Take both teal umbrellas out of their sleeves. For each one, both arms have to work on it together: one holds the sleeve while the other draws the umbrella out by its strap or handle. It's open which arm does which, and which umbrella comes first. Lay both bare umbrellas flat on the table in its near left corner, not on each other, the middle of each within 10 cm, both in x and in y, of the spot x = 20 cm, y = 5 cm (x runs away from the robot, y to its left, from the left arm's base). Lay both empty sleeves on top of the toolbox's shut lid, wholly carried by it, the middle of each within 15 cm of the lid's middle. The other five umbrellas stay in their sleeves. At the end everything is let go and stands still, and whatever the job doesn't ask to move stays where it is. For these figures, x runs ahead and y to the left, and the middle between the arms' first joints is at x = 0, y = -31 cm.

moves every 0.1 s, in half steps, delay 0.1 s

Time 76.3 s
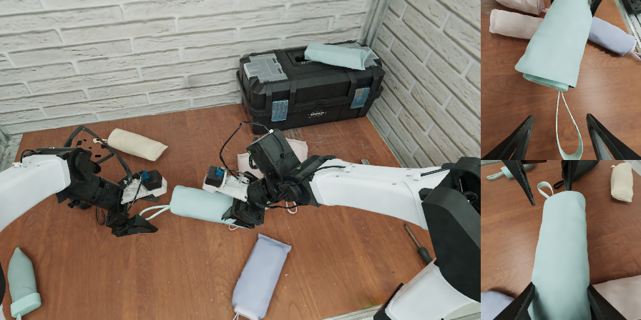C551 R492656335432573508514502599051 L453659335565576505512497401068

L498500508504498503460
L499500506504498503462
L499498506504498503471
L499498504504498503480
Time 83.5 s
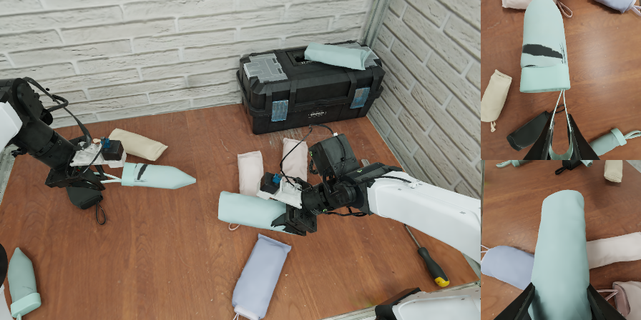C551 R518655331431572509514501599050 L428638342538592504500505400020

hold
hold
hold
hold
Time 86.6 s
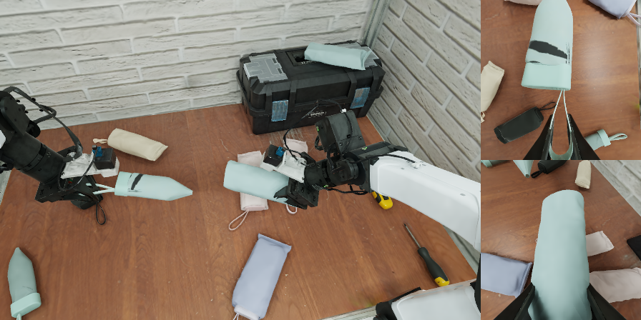C551 R521648347435572524526490596050 L426637333538592507512503401020

R525456582522520490490 L480516468498470498490
R526454587523522488490 L479518461498466498490
R525456582520520490490 L479520463497470495490
R528452587523522488490 L475518460497466495490
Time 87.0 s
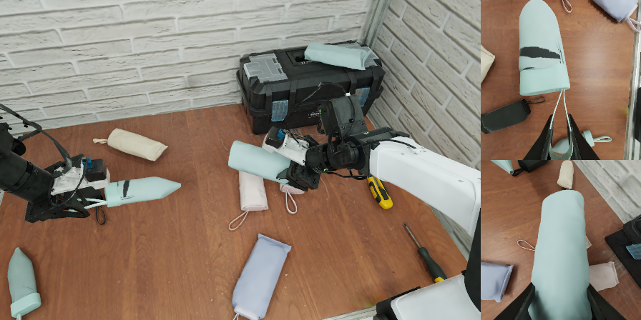C551 R524644357441573534532482593050 L423638325537592510525500403020

R529450591523522488490 L474520458497462495490
R527454583523522488490 L478524457497464495490
R528450587523524488490 L478520455497462493490
R531448590523524486490 L476520455499462494490
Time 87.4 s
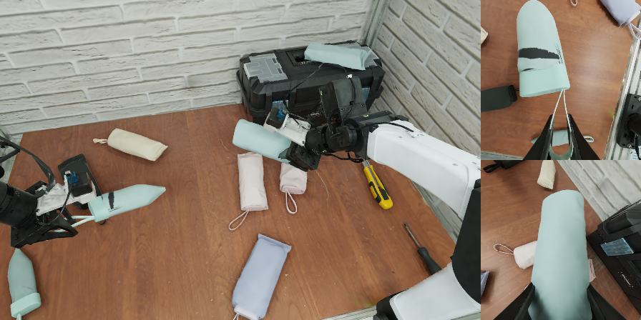C551 R526639368447572544539474588050 L420639315536592515542498409020

R530450585523522488490 L477520459497464493490
R534448588523524486490 L478520457497464493490
R534448588523526486490 L478520455498462491490
R531450583521524486490 L480522457498466491490
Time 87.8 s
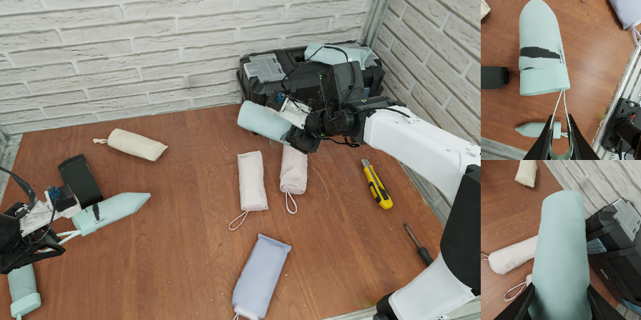C551 R529635379455571554544465583050 L416640306533592520558497418020

R534446586521524486490 L482520456500466492490
R538444589522526484490 L482520456498466489490
R534450578519524485490 L485522460498470489490
R536452578519524485490 L487520465498472489490
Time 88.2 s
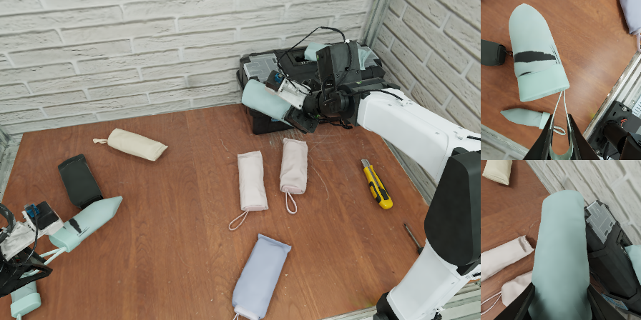C551 R531629391464568563549456575050 L412641297530592526572496431020

R538452579518526483490 L488520465498474489490
R537454572517524485490 L492520470498478491490
R538450575518526483490 L491524472498480491490
R542450578518526483490 L493532474498482489490
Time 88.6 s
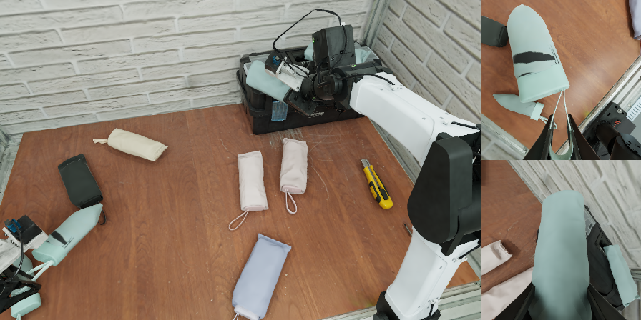C551 R534624402473566571552448568050 L410642291528591530581494441020

R539454573516524483490 L492532478498484489490
R538458577516524483490 L496554481498486491490
R538464579514524482490 L495572485499490494490
R532470563511520484490 L496566491501494494490
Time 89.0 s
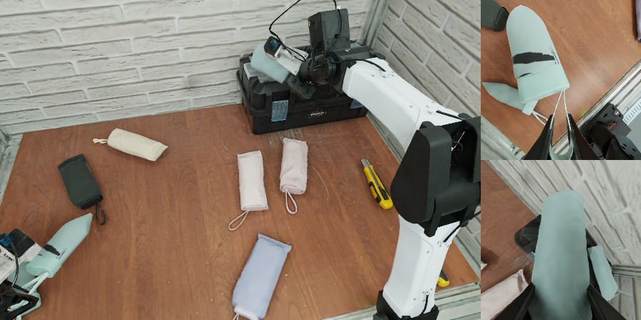C551 R536619413482562576554441560050 L409647285528591530586490450020

R527484560509516485490 L489570502504496499490
R523494558507514487490 L486576509508498502490
R520492555508512489490 L488574510506498501490
R516502554506510491490 L489576506512500502490
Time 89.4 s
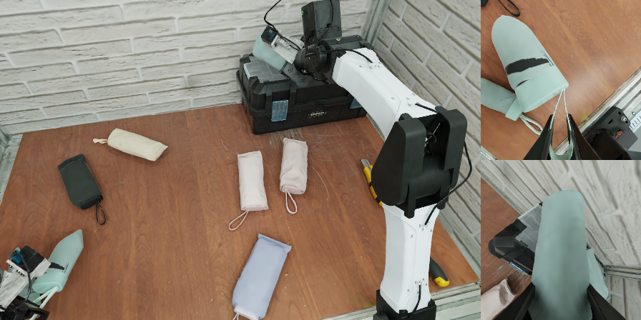C551 R536618423489560579555438556050 L410657283529591529587487453020

R514508554504508493490 L486578508520502504490
R512508555505506493490 L489580502524502505490
R513512549505506493490 L491572502527504507490
R513514537504506493490 L490552508527504509490
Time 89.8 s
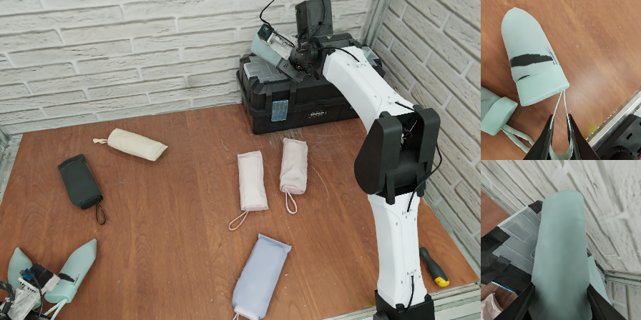C551 R536622431490560579555437555050 L410668280529589535588489454020

R512508535505506493490 L491544506521504508490
R513498527505506493490 L491534506513504507490
R514492521505506493490 L493526505509504504490
R515488515505506493490 L495522503506502503490
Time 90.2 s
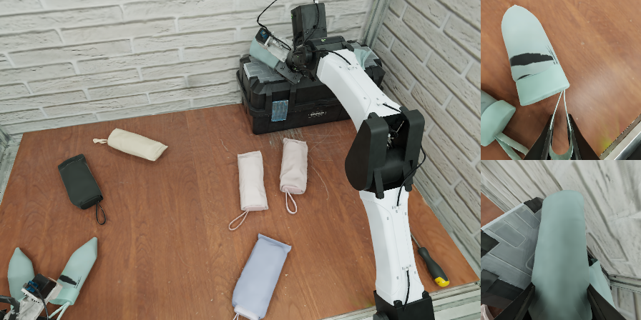C551 R535626435490561579555437555050 L409673281526587543588497453020

R516486511507506493490 L500518500
R517486509505506493490 L502516500
R517488509505506495490 L502516498
R517488509505506495534 L504516499501502496520
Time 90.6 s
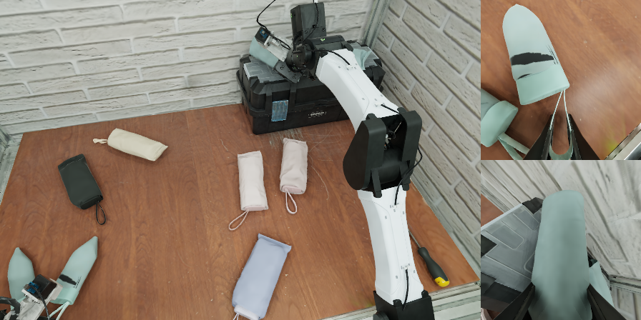C551 R535626435491561579555437555050 L408674281525586544588499452020

R517488509507506495534 L504514499501500496520
R515488509505504495529 L502508498500500498518
R509498504 L503508494
R506498501 L503506494
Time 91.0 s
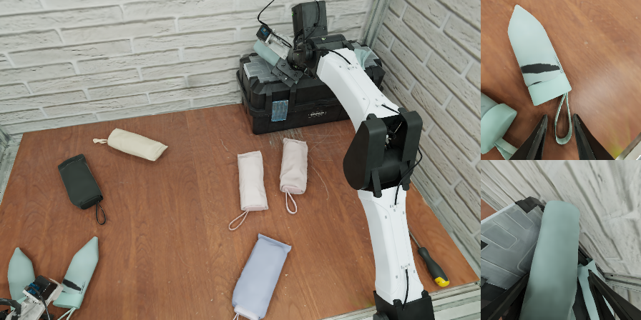C551 R536624436493559580555435553083 L409675282526585546588500452039

R504500501 L503504494
L501502494
R501496494 L501496496
R500492490 L503490496
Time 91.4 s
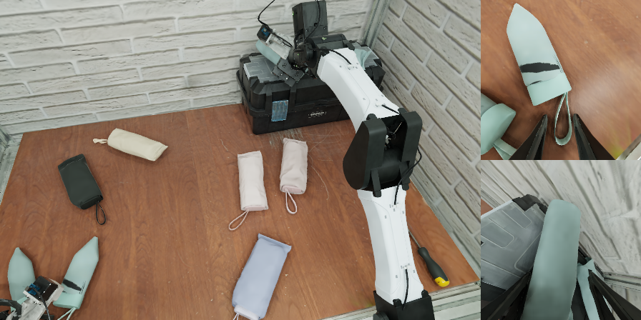C551 R537624437494559580554434552083 L409675282526585546588500452040

R501480474 L502474498
R502468458 L502456500
R506454436 L499434504
R505442423 L501420504
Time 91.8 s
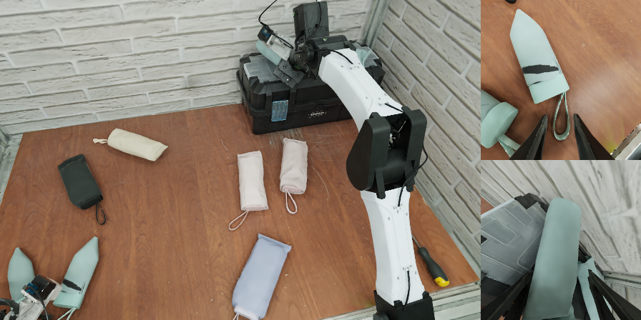C551 R538624434494560580554435553083 L409672282525585546588500452040

R504438429 L508428500494500497500
R503432442507500504500 L515442497493500495500
R501436455511500504500 L518458493491498492500
R497444463511500504500 L513466494493498495500
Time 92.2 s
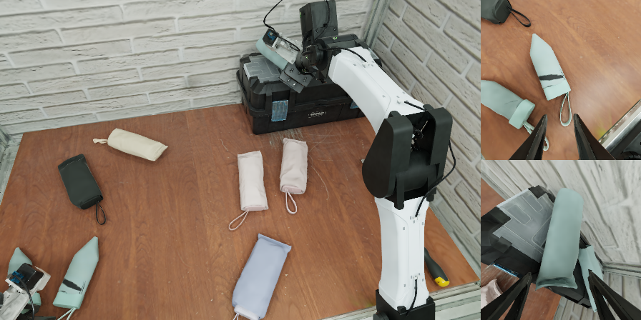C551 R540621425496563578553436555083 L408662283524585547587502451040

R494450470509500504500 L507470495494498497500
R492450476511500504500 L505474497
R491448474511498506500 L504474499
R492448470511498506500 L502474500
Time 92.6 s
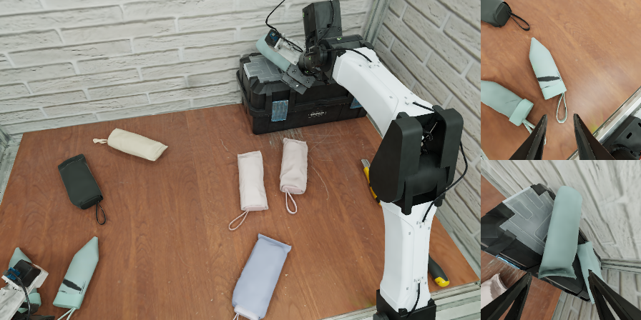C551 R542621422497563578553435555083 L409658283526585546588499452040

R492446470511498506500 L502472500
R489446473513498507500 L500476500
R488448479511498506500 L500482498
R487454483511498506500 L500486498
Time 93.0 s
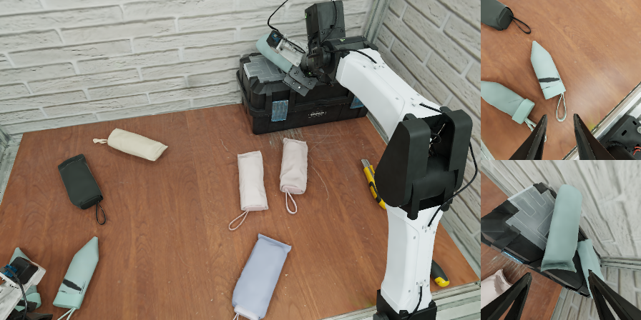C551 R542619420497563578553435555083 L409656283526585546588499452040

R486454487511498506500 L500488500
R486454487511498506500 L500488500
R486454487511498506500 L498488502
R486454487511498506500 L498492500
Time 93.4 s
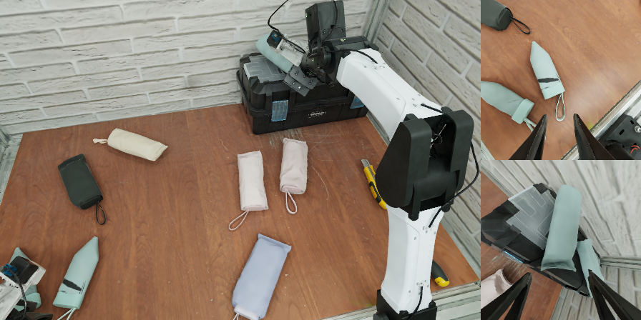C551 R542619420497563578553435554083 L410655283527585545588498452040

R488458487509498506500 L498496498
R491472492507500505500
R496490497
R498508502
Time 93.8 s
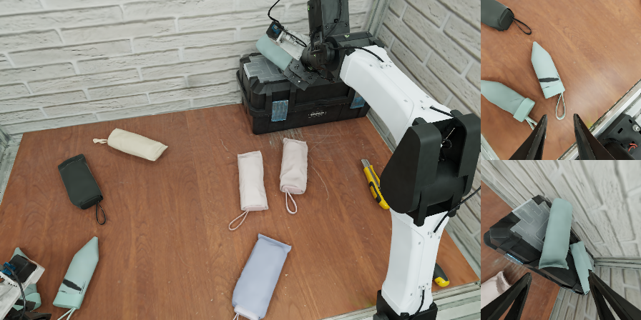C551 R541612418495558581555434551083 L410654283526585545588498452040

R498514502
R500512502
R500512502
R500510502
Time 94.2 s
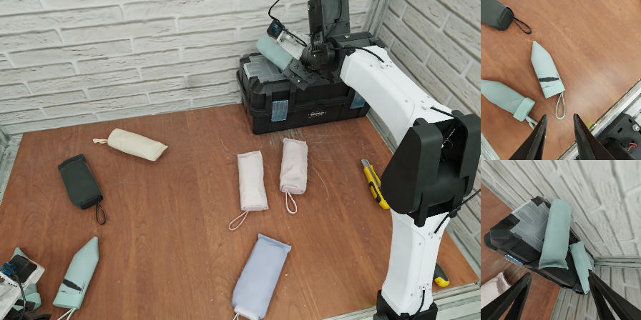C551 R541612418495558581555434551083 L409654283526586545588498452040

R500510502
R500510502
R500510502
R500510502
R500508502
R500508502
R500508502
R500508502
R500508502
R500508500
R500504500
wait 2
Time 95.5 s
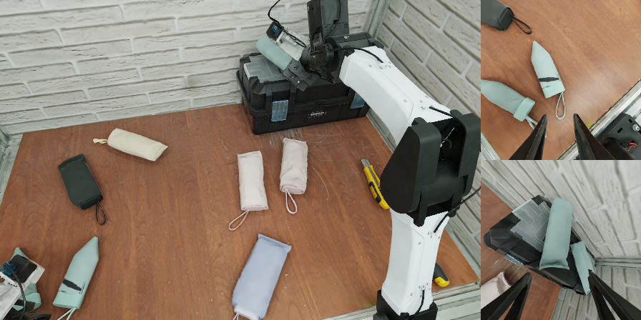C551 R541613418495558581555434551083 L409654283526586545588498452040

hold
hold
hold
hold
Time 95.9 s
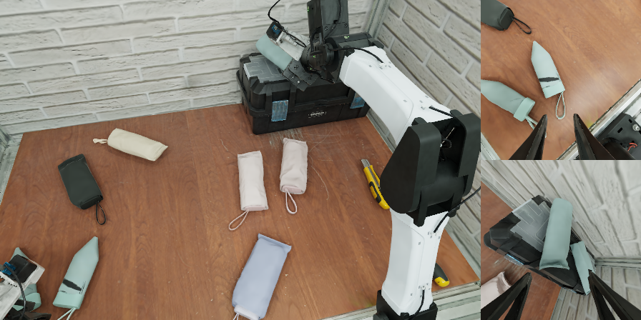C551 R541613418495558581555434551083 L409654283526586545588498452040

hold
hold
hold
hold
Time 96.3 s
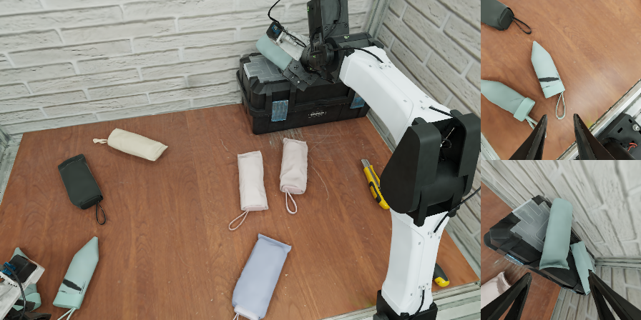C551 R541613418495558581555434551083 L409654283526586545588498452040

hold
hold
hold
hold
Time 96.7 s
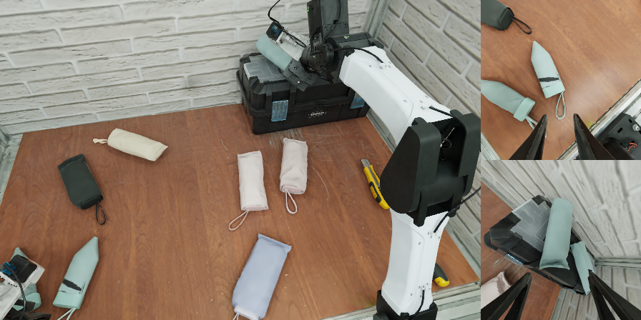C551 R541613418495559581555434551083 L409654283526586545588498452040

done
